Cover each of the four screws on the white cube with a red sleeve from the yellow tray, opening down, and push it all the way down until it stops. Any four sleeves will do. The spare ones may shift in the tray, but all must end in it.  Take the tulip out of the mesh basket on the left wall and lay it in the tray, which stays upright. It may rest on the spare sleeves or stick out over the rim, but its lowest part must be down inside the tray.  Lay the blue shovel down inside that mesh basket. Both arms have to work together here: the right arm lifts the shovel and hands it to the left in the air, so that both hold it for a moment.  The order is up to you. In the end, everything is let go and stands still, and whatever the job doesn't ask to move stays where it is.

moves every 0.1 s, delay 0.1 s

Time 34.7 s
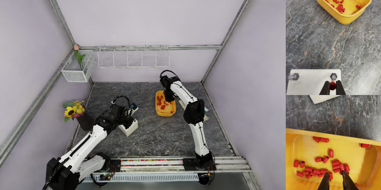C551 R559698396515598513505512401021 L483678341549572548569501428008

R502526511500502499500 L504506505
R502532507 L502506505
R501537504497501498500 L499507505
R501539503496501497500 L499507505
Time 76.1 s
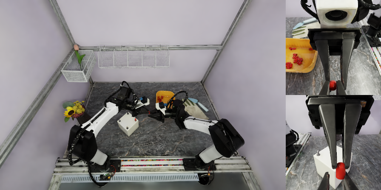C551 R508666343401512500501503600021 L507665348588547497497498400008

R517505502 L498505500499498503500
R525507501 L498505500499499502500
R524507505498503497500 L491506502499495504500
R518505509497505494500 L484506503498492504500
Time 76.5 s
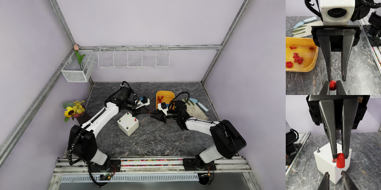C551 R513668343401512502503505600021 L507666348587549498498499400008

R515507514494508489500 L472506505497485506500
R516509520491512485500 L463503508497480507500
R519511527490516482500 L458501509498477508500
R521514528488518480500 L457503510497476508500
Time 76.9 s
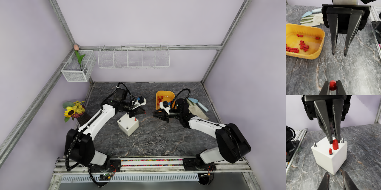C551 R517669347403523509511511599021 L497668350583554512516497401008

R522519528487519478500 L456507510496475509500
R523521528486519477500 L455509509494475509500
R525520527486519477500 L455509509494474510500
R526521526486519477500 L454509508494474510500
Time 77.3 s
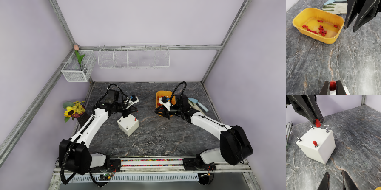C551 R520671355411541520530518594021 L484669354572562531541498409008

R527523526485519477500 L455510507494475510500
R527526526484519476500 L454510507494475509500
R528527526483519476500 L464514505495479508500
R528525525483519476500 L473517503495482507500
